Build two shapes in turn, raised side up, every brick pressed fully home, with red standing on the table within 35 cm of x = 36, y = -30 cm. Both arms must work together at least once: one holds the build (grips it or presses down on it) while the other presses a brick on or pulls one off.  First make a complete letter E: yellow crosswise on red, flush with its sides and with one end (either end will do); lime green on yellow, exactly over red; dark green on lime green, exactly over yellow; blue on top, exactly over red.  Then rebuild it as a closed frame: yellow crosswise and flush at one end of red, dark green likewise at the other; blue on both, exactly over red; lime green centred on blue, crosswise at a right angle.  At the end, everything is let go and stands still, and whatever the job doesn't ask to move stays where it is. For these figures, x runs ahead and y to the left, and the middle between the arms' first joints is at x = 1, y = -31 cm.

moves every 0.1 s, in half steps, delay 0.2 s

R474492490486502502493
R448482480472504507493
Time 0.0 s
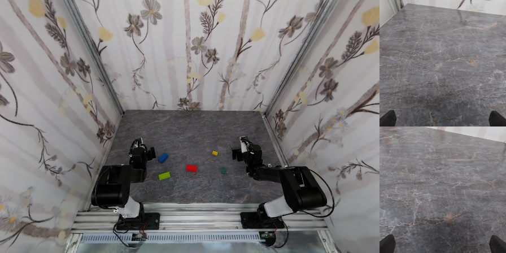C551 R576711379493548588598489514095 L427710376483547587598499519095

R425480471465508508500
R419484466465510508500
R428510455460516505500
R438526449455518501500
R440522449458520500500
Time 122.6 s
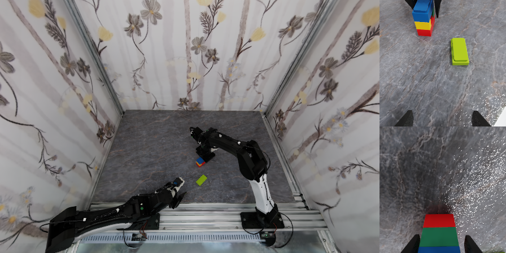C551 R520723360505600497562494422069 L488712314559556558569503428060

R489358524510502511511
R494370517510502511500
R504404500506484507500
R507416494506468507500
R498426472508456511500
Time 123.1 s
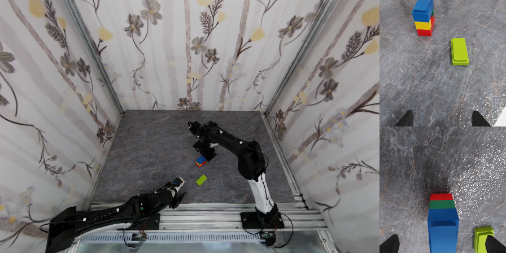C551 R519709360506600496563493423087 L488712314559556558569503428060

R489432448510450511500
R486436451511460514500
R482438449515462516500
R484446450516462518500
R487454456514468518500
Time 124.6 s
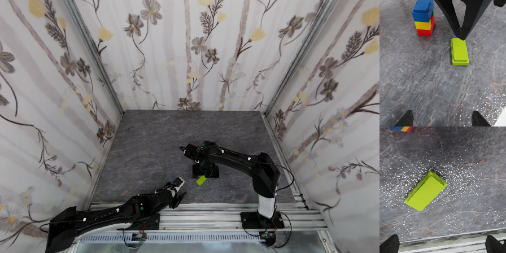C551 R519708326511599494599490511087 L488712314559556558569503428060

R477484520510384527500
R477504520510426525500
R477516520513462524500
R471512524515482525500
R466504526515492525500
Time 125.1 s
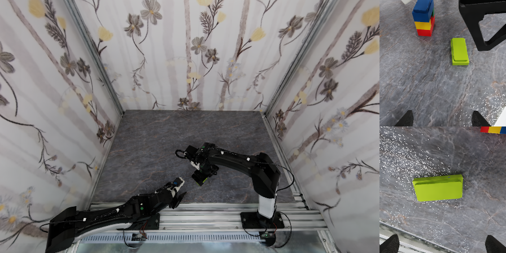C551 R520713325510599494573497568087 L488712314559556558569503428060

R465498528516496523500
R467494528516498523500
R470496526515500520500
R473496525513500519500
R472496527513500519500
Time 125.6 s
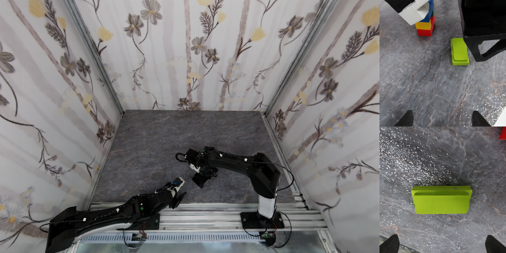C551 R519718325508600495570498571087 L488712314559556558569503428060

R473498525511500519500
R473496525512500517500
R473492525510500516500
R473488525510502516500
R475486524510502516500
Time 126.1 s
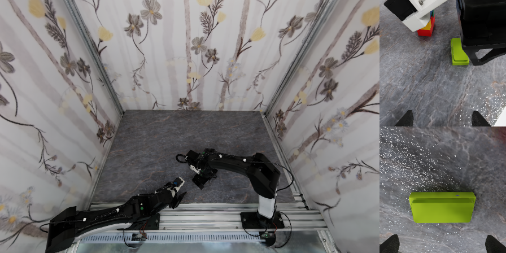C551 R519720326506600496570498571087 L488712314559556558569503428060

R475484524510502516500
R476482522510502516500
R478482523510502516500
R482484520509502513500
R486482516507500512500
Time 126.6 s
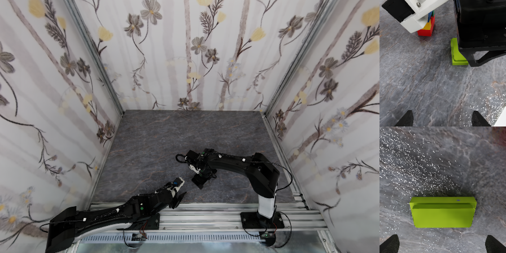C551 R518721327505600497570499571087 L488712314559556558569503428060

R491482509505500509500
R495484506504500506500
R496488503
R500496500
hold
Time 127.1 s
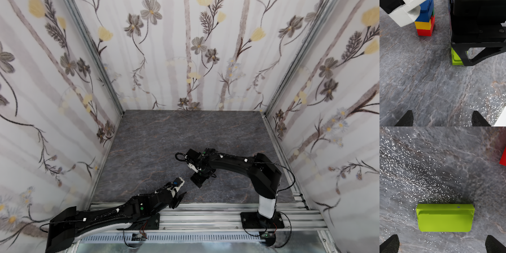C551 R515719328500600501570500572087 L488712314559556558569503428060

hold
R500512504
R499522506
R498528508
R499534506
R497534505
R501538503
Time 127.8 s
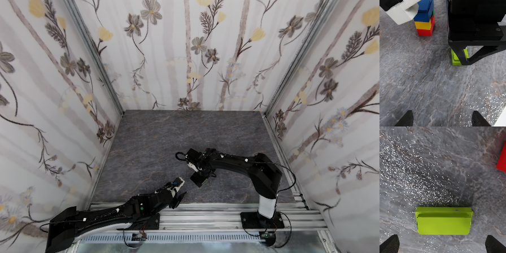C551 R515720329498600502570500572087 L488712314559556558569503428060

R502542501496500494500
R505544498496500494500
R505542498496502494500
R505536498496502494500
R503530499496502494500
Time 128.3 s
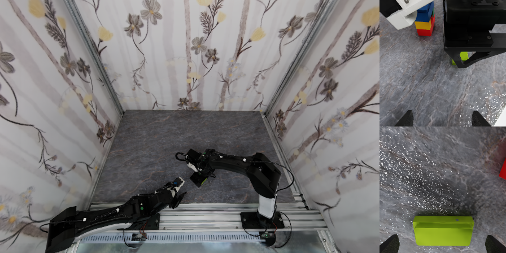C551 R515723330497600502570500572087 L488712314559556558569503428060

R504528497496500494500
R504526497496500494500
R504526495496502494500
R506526496494502493500
R506522496496502494500
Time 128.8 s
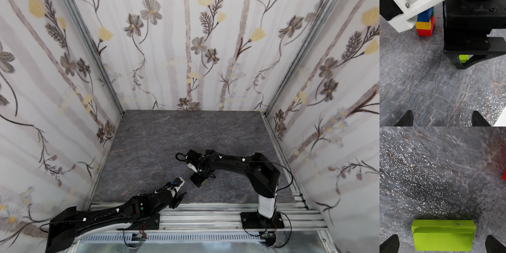C551 R514724330497600503570500572087 L488712314559556558569503428060

R504512497
hold
hold
hold
R500500500500500500465
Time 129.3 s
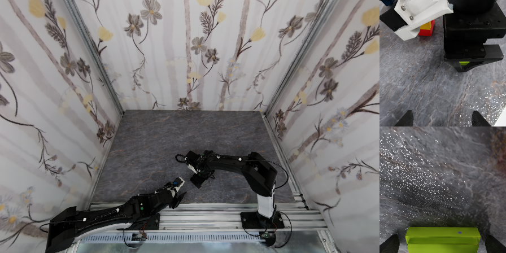C551 R515727330500600501570500572087 L488712314559556558569503428060

R500500500500500500465
R500500500500500500480
R500500500500500500490
R500500500500500500490
R500500500500500500490
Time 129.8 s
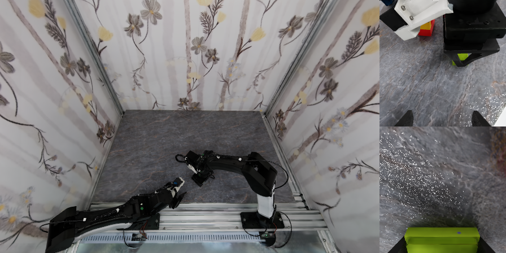C551 R515727329500600501570500571062 L488712314559556558569503428060

R500474500
R500450500
R500440500
R496434503
R499410502503484504490
R500384500503470504490
R501366527502458505490
R505362551503450504490
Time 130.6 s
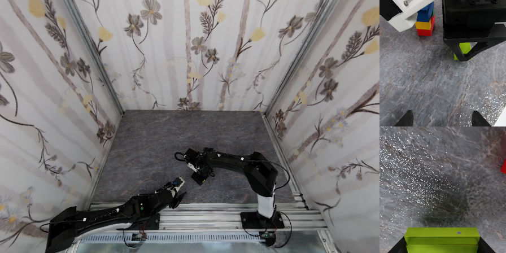C551 R515718330502600499567499574062 L488712314559556558569503428060

R515402571500450500490
R525446574498452495490
R527492568492454489490
R523510564493448488490
R514504564494444493490
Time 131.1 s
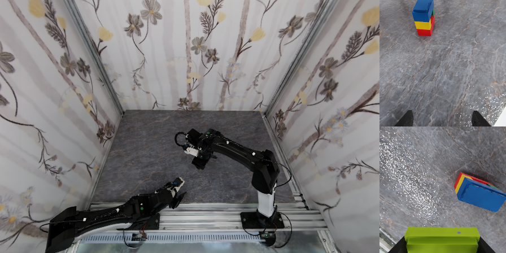C551 R514700345497600503548499587062 L488712314559556558569503428060

R509502551497440496490
R506504538498438499490
R505504518498406499490
R502500505498374499490
R497494501498350499490
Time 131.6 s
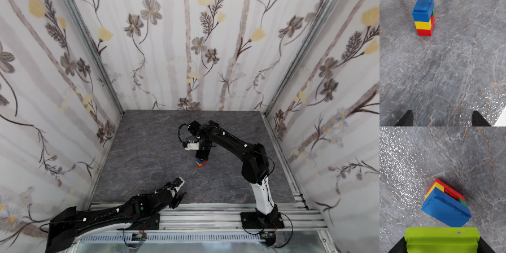C551 R517703357499600501518500598062 L488712314559556558569503428060

R498492499500336500490
R497508501500378500490
R498520499498422499490
R498528499498458499490
R500530500498476499490
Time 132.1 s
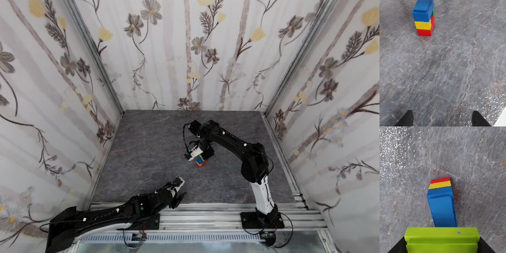C551 R518704358499600500445500584062 L488712314559556558569503428060

R500524500498486499490
R498522499498490499490
R498520499498494499490
R502520496
R502520496
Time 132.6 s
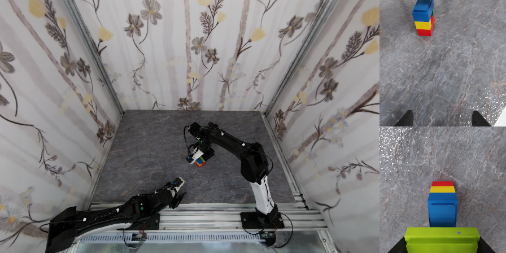C551 R517708358499600500439499579062 L488712314559556558569503428060

R502518496
R500514496
R502514496
R502514496
R502512496
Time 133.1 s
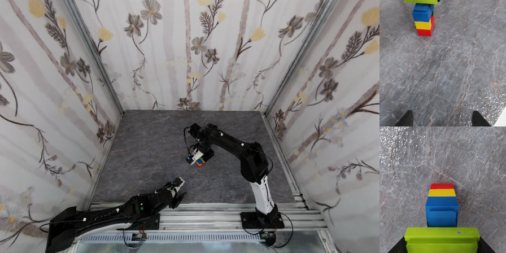C551 R518710358499600500439499579062 L488712314559556558569503428060

R503510495
R503508495
R503508495496496498490
R503506495
R503504495
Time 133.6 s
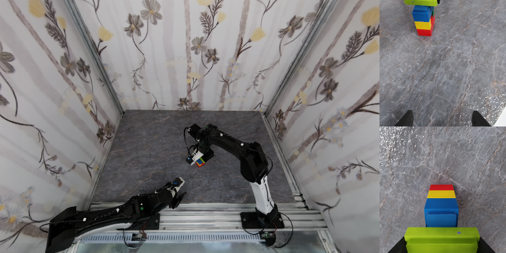C551 R517711358499600500438499579062 L488712314559556558569503428060

R503504495
R502504496
R502504496
R502504496
R502504496
R502504496
R502504496
R502504496
R500504496
R503506495498490499490
R503510495498480499490
R504510495498480499490
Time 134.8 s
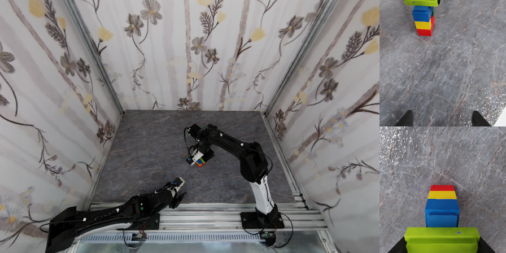C551 R518711358499600500437499577062 L488712314559556558569503428060

R504510495498484499490
R504510495498506499490
R503510495498524499490
R503510495498534499490
R503510495498536499490
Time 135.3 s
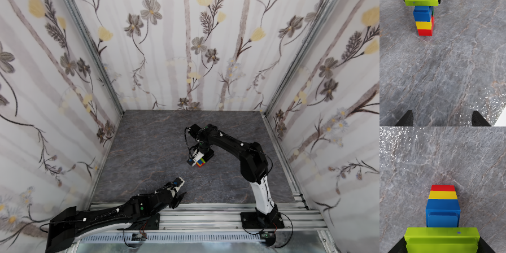C551 R518711358499600500433499575062 L488712314559556558569503428060

R502506496498526499490
R500502500500514500490
R500502500500492500490
R500502500500474500490
R500504500500470500490
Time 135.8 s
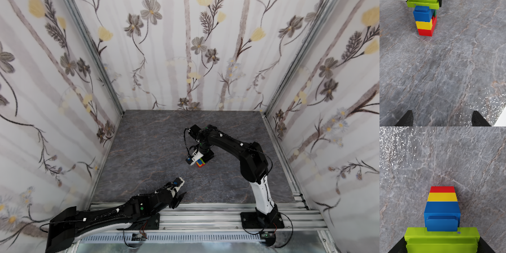C551 R518712358500600499442501581062 L488712314559556558569503428060

R499506502500470500490
R499510502501494503490
R496514503501514503490
R497516501501526503490
R497518501500532500490
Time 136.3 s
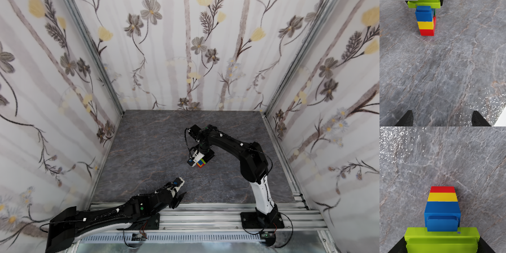C551 R518712358500600499433501575062 L488712314559556558569503428060

R497518501500510500490
R497516501500486500490
R498508504500490500490
R497498505500498500490
R496498505
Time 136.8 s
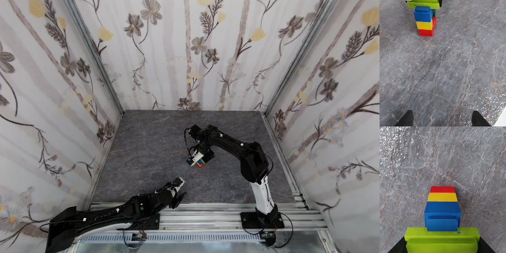C551 R518712358499600499437500577062 L488712314559556558569503428060

R496498505
R496500503
R496500503
R496500503
R498498504
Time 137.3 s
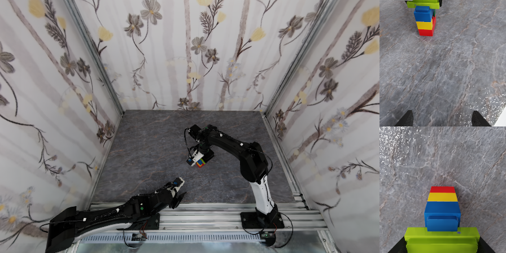C551 R518712358499600499436501577062 L488712314559556558569503428060

R497498505
R496498503
R496500503
R496500503
R498500504
R498500504
R498500504
R497496501502500501526
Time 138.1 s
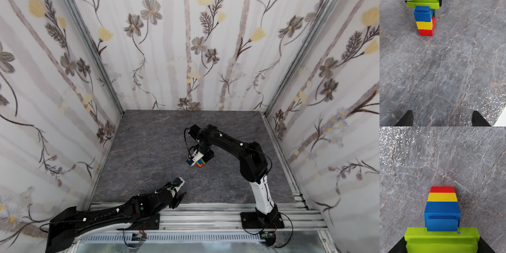C551 R518712358500600498437501578062 L488712314559556558569503428060

R500494500502500501526
R500460500502500501518
R499420502
R499406502
R503412499
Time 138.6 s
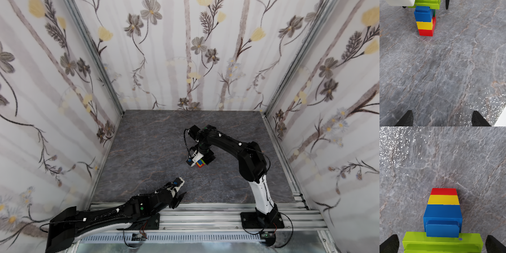C551 R518711358500600498437502578087 L488712314559556558569503428060

R521440479
R530454470
R526462473
R525452474
R520442481508500506500
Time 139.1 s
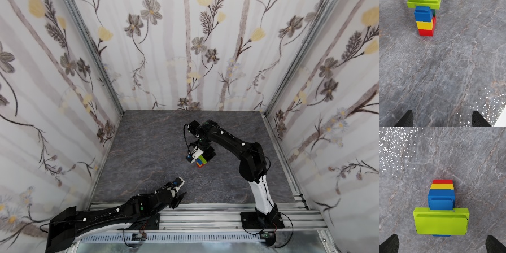C551 R519706357502600495438505578087 L488712314559556558569503428060

R518438480509500509500
R517440484509500509500
R512448488507498508500
R512452488508498506500
R514452484508498506500
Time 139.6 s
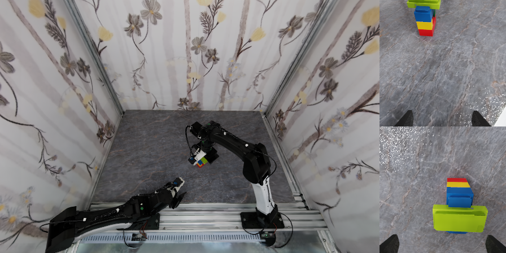C551 R521703354502600495438505578087 L488712314559556558569503428060

R514452484508498506500
R511450490509498509500
R507452494509498509500
R504456495509498509500
R504456497509498509500
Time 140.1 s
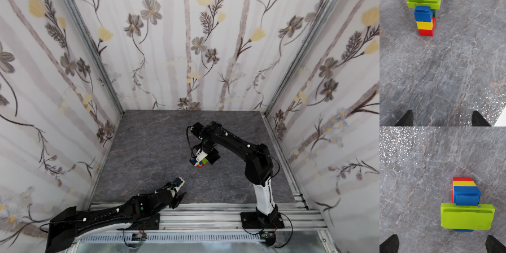C551 R523702352503600495438506578087 L488712314559556558569503428060

R504456497509498509500
R501460498509498509500
R501470498506498505500
R501488498
hold
